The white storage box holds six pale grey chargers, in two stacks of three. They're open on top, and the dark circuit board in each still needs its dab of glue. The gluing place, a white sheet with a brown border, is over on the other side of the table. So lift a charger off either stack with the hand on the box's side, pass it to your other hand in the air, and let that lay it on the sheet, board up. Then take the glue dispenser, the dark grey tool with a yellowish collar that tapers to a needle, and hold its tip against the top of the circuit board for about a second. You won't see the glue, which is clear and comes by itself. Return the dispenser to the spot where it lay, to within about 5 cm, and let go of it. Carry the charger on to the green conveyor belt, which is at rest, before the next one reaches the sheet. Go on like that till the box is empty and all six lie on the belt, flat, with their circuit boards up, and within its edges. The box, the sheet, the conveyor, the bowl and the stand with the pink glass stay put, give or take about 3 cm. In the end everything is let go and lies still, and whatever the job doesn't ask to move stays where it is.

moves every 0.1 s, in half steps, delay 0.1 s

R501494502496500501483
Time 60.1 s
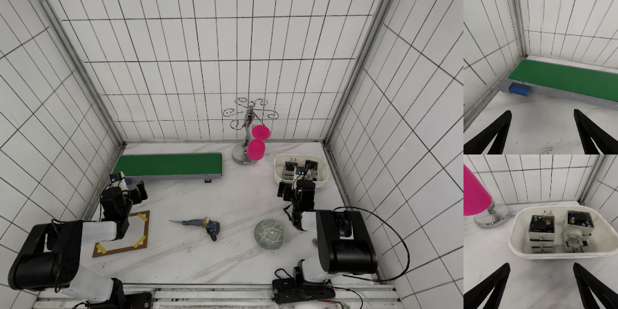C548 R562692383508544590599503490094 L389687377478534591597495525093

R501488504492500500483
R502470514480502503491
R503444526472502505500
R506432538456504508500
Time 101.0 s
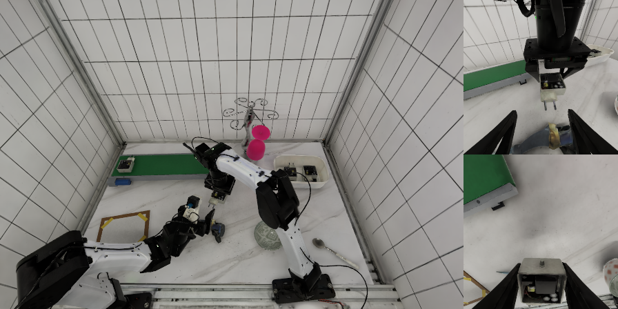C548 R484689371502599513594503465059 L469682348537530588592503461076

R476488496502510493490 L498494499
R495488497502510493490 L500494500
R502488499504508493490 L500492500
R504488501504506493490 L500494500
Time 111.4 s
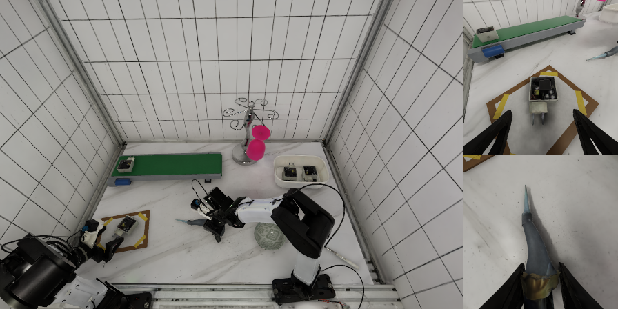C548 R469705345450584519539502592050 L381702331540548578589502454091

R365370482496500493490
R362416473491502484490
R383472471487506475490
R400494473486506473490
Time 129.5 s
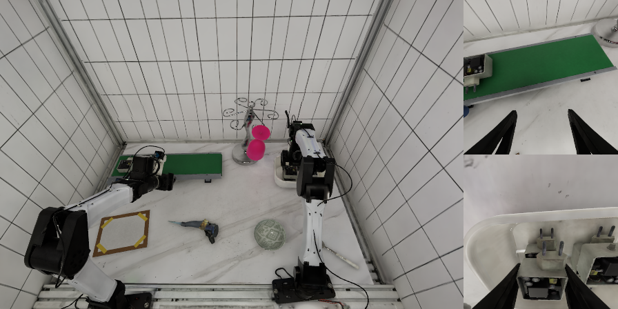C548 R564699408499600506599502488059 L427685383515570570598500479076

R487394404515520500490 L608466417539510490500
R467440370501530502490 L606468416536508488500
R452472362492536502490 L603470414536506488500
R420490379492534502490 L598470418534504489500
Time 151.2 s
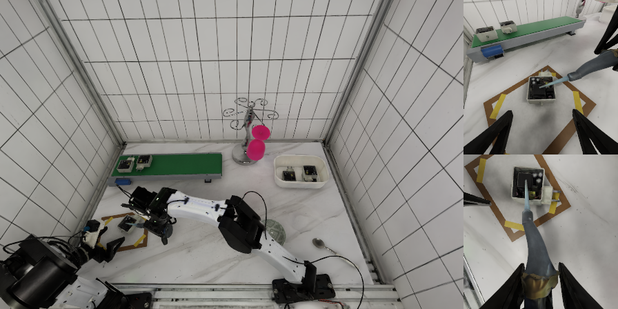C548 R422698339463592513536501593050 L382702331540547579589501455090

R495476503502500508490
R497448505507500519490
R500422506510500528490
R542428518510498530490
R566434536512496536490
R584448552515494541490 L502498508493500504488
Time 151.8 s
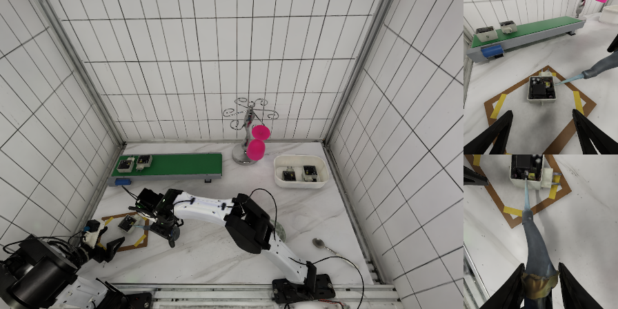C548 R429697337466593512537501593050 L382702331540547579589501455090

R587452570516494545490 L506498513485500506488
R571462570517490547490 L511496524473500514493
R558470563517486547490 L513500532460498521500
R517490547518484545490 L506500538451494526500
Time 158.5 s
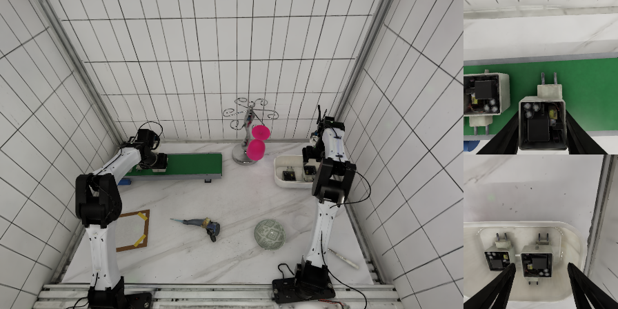C548 R590694411499599516600502492077 L409695411501589546600500498059

R498502492 L492472517507494502490
R497502495 L492472517509496502490
L492474517509496502490
L493478514507496502490
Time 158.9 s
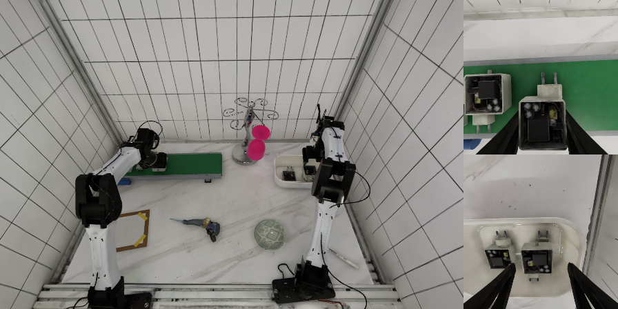C548 R589694409500599514600501491077 L409694412500589546600500499059

L495480514507496502490
L496486509
hold
hold
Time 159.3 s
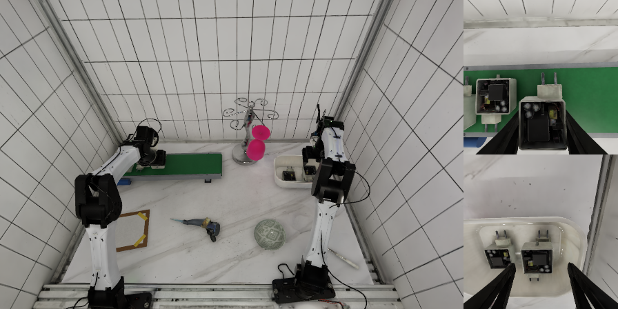C548 R589694409500599514600501491077 L408691413498587549600501501059

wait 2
R497508505500498500500 L502510499
R492516508498496501500 L502518499
R490528509 L502524501
R489536507494496502500 L502530499
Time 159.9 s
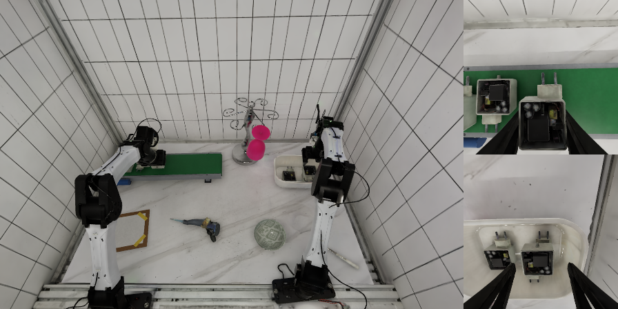C548 R589695410500599513600501491077 L408692414498587549600502502059

R492540502492496502500 L502530499
R496544501490498503500 L502530499
R499538498492498502500 L501526498498500499514
R499526498494498502500 L501520498498500499514
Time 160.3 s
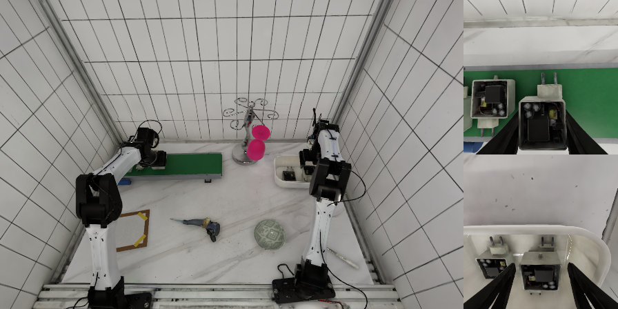C548 R588702411499600509600502492077 L408693414498587550600501502059

R499512496 L501518496498500499512
R499506498 L502518493
R499502498498500501495 L502506493498500501500
R499502498498500501495 L502494491500500500500
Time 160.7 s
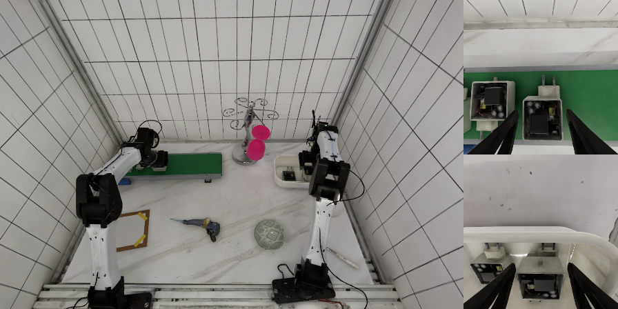C548 R588704411499600508600502492077 L408694415498586551600501502072

R499502496498498501493 L500470494504500499500
R498504494498498501495 L501448496510500499500
R498504494498498501474 L518416481520504499500
R498504494498500501476 L532388465531506498500
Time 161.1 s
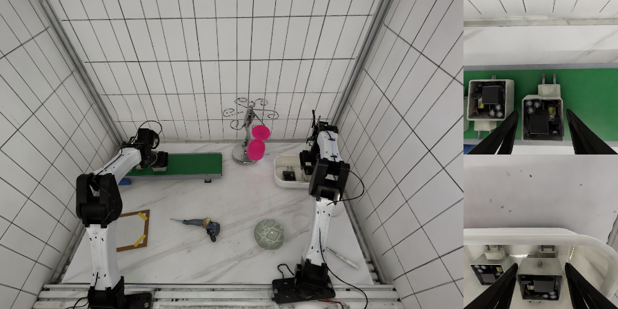C548 R588704411499600508600502492064 L408694414498587550600501502072

R500504494496500501487 L565392433540514495505
R498504494496500501487 L592408419546518494505
R499490496500500500487 L606436407547520491500
R501476498504500499490 L609452413547520491500
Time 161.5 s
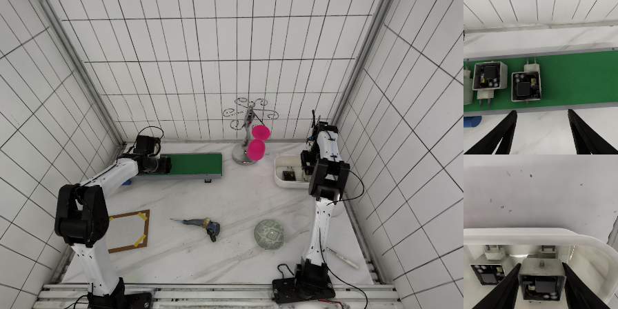C548 R588704411499600508600502492059 L419686399503580559600500494076

R499454498510500497490 L606454416549518491500
R499434498514500496490 L602448419551518488500
R500390492521502494490 L602442419553518488500
R502348491533504491490 L602440417552516486500
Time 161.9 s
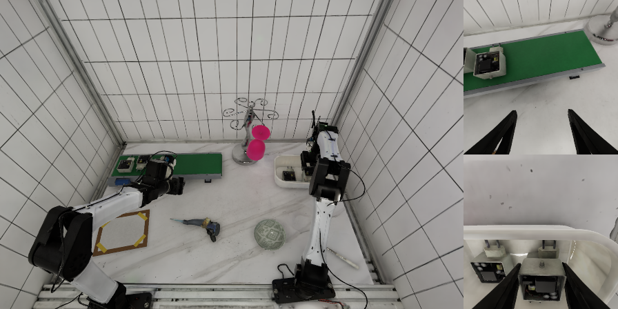C548 R588703410499600508600502492059 L437688379515570569598499480076

R497356441525518493490 L601444415550514487500
R490382393515530496490 L599448413548514485500
R469428363504540501490 L590450418546512486500
R455460363499546502490 L581452424543508484500
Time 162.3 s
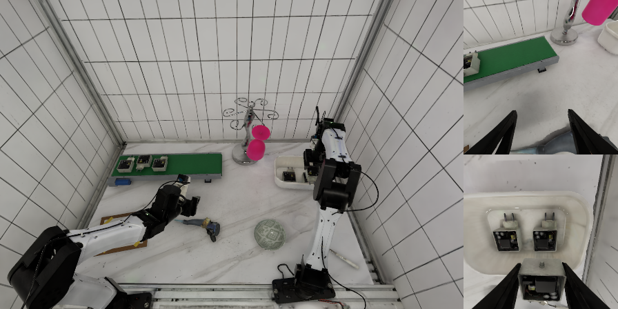C548 R584688396500599511599501486059 L455687361528556578594501466076

R424474394500544500490 L564452439540504485500
R394478415504540499490 L552452453535500484500
R362476450508530498490 L530454473527496486500
R351476470512526499490 L517458487522494488500
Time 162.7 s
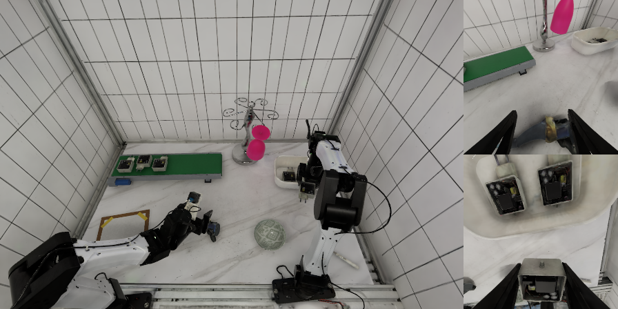C548 R570688374500600502596500470059 L467686349536544582591504458076

R349478493514522498490 L503468497514494490500
R347484500512522499490 L496478501511494493500
R346484506512520499490 L494484502507496494500
R347486508512520499490 L496486501505498497500
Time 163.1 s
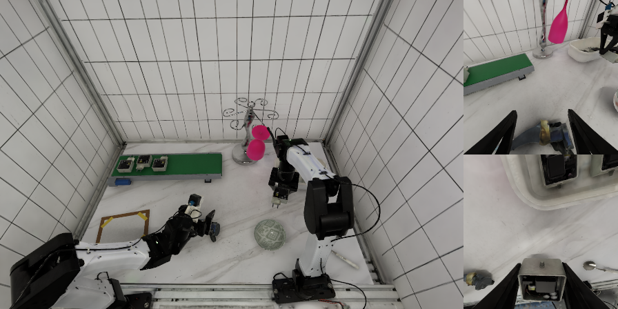C548 R543688369502600502595499469059 L469683348536538585592503460076

R345488515513520501490 L498488501
R345490515511520501490 L498490501
R344490513508520500490 L498490499
R343488511508520500490 L498492499
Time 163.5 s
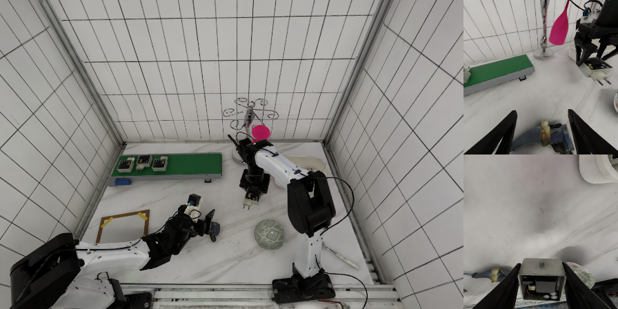C548 R515688369502600504595500468059 L469682348536537586592503460076

R355488508506518500490 L499492498
R368488502506518498490 L500492500
R397488503504516499490 L500494500
R420488503503516497490
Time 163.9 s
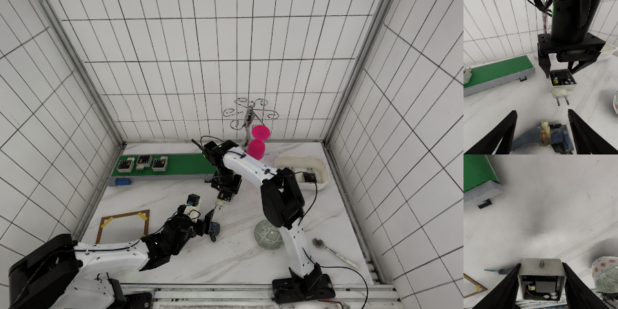C548 R489689370501600506594501466059 L469681348536535586592502461076

R452486500503514497490
R471486501503512497490
R492484502503510497490
R500484506503508497490
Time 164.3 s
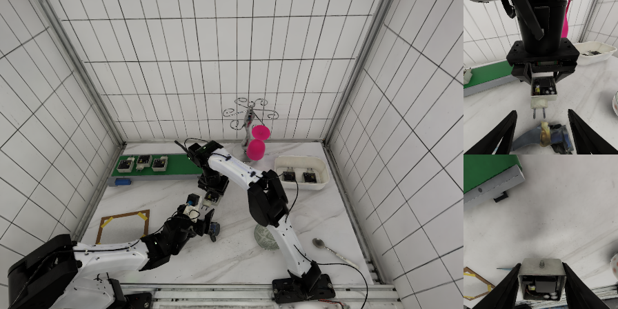C548 R479690370502600506593500463059 L469681348536535586592502461076

R504486507503506497490
R504486507506504498490
R504488507506504498490
R502488508506504498490
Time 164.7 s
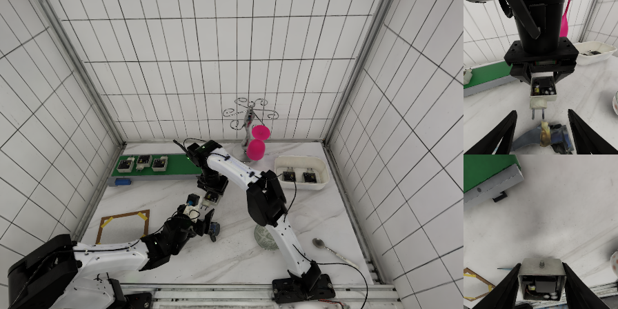C548 R479690369503600505592499462059 L469681348536535586592503461076

R502488506
R500488506
R499492504
R498494501
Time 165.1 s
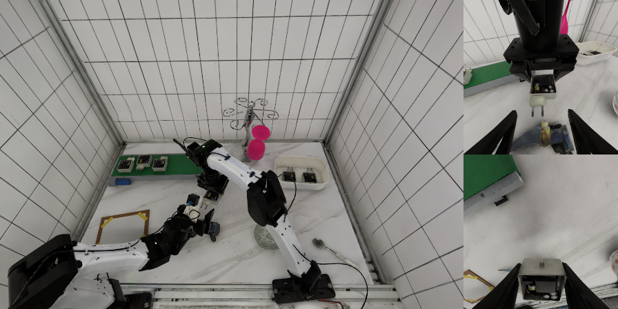C548 R479688370504600507592499461059 L469681348536535586592503461076

R500498500
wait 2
L507506511
L513510524
L524520543
